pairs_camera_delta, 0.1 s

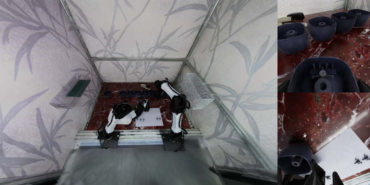R 198 87 889, -12 71 69, 74 53 -41, 23. L 88 140 943, 50 -44 75, 85 42 -32, 93. Camera 867, 2 -63 -78

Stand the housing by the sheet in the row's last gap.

R: position x=+0 y=+0 z=+0 grip=-1 | L: position x=-1 y=+4 z=+3 rotation rx=+0.1 ry=-0.9 rz=+0.7 grip=+1
